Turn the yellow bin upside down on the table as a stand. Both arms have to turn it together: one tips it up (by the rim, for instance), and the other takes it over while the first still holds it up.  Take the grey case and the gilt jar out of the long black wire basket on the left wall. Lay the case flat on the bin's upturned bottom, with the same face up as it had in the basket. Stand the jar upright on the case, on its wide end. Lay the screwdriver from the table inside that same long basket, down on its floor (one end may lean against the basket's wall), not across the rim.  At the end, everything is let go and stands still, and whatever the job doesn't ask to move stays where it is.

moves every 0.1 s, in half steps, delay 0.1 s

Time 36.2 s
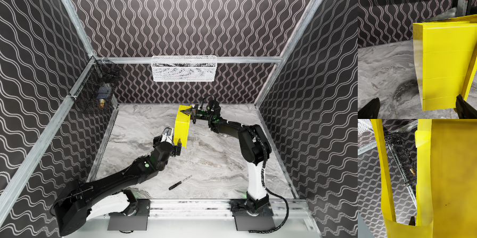C551 R497664397403504523495592462006 L485667354523535591597500475093

R500488500
R499492498 L499504498
R499492498 L501504497
R500492500 L501504497
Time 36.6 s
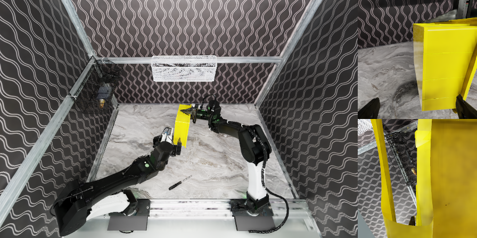C551 R497664397403504523495593463006 L485667355523534591597500476093

R499492498 L500504500
R499494498 L498504501
R499494498 L498504501
R500494500
R500494500
R500494500
R500494500
R500494500
R500494500 L512504497499498503500
R500494500 L524504497498494504500
R500494500 L544500495500488507500
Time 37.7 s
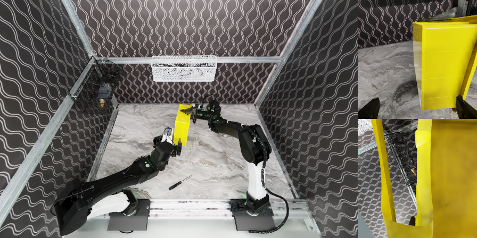C551 R497664397403504523495593463006 L486668354522535591597501476093

R500494500 L559488496502482506500
R500496500 L552488500503480505500
L535492506503478505500
L509500518502482503500
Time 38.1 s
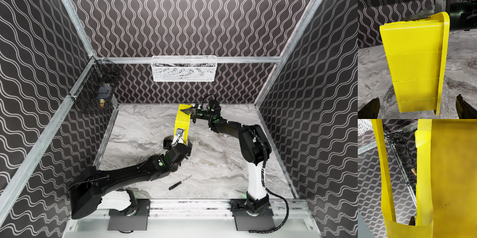C551 R497663398403504523495593464006 L498668354518536591598505479093

L498504527501486502500
L495506537503490501500
L497506544503494498500
L502498537502496496500
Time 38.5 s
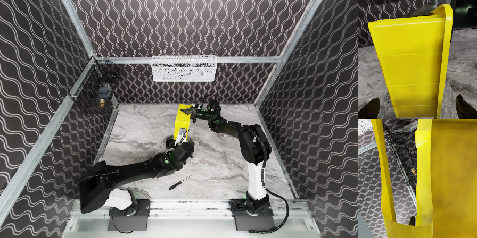C551 R497663398403504523495593463006 L499671357512537592598508484093

L509494532
L513492527
L514494529
L512496526
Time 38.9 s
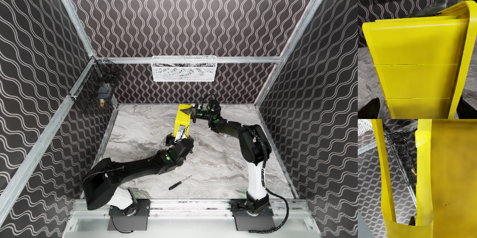C551 R497663398403504523495593463006 L498672362510537592599507487093

L511496521
L511494521
L509494522
L508494523
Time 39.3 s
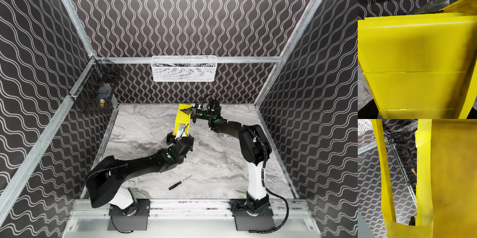C551 R497663398403504523495593464006 L499674364510537592599507486093

L509492518
L509490514
L508490509
L507490507
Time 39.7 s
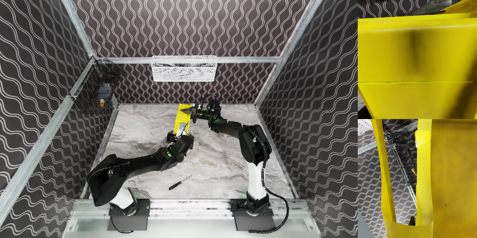C551 R497663398403504523495593464006 L499674366510537592599507486093

L506492506
L506492506
L503494505
L502496503
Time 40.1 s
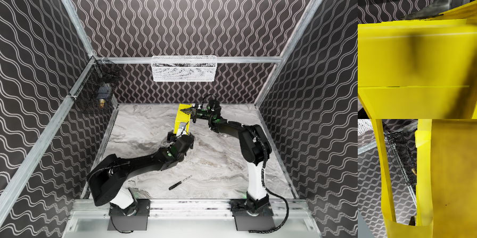C551 R497663398403504523495593464006 L500673367511536592599506486093

hold
hold
hold
L500500500500500500460
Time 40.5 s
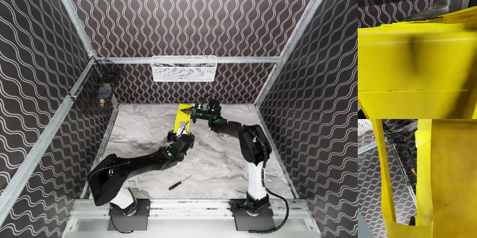C551 R497663398403504523495593464006 L500673367511536592599506485093

L500500500500500500460
L502498499502500499460
L503500498502502499460
L503500498502502499460
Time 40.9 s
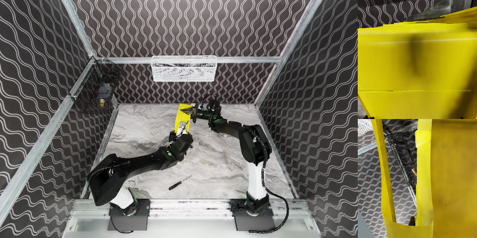C551 R497663398403504524495593463006 L500673367511536593599507486072

L502500499500500500460
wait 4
R500500500500500500540
R500500500500500500540
R500502500500500500527
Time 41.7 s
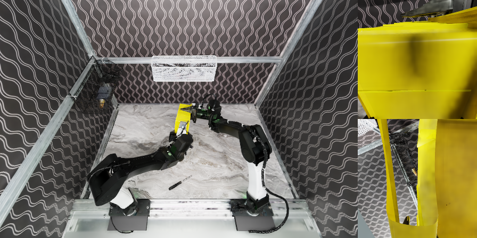C551 R497663398403503524494593464031 L500673367511536593599507486072

R500506500
R500508500
R500508500 L499496498
R500508500
R514508496
R526508493
R553510483
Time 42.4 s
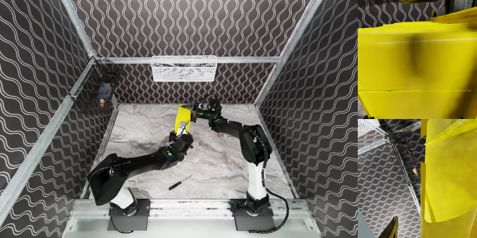C551 R498662398403503524494593465045 L500673367511537592599507486072

R575512476 L498496501
R562512478 L498496501
R560510476 L498494501
R564512471497494499500 L500496500
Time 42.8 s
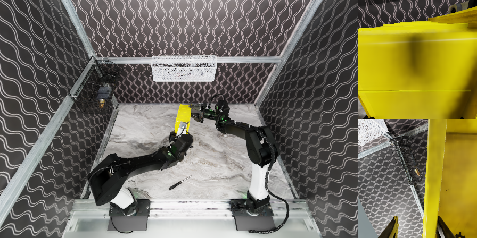C551 R509661397404502527493594466045 L500674367511537592599508486072

R549518469494492499500 L500494500
R559508470494494499500 L500496500502502503490
R564500471494494499500 L500496500503504508490
R561502469494494499500 L500496500504504510490
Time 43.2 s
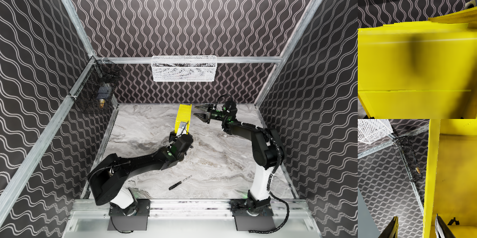C551 R518660394404502527493594466045 L500674367511537592599508485072

R557500471494494499500 L500496500504510526490
R548506472492492498500 L500496500507516541490
R527516483491494496500 L500496500509524563490
R510520496490494495500 L500496500512530578490
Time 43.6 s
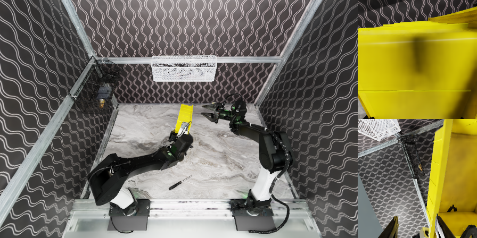C551 R528655392404501527492595468045 L500674367511537592596521481072

R499526513490498492500 L500496500512534590490
R494524528491500489500 L498496501513538596490
R490526544494502483500 L498496501514538600490
R489540557492504479500 L500496500515540602490
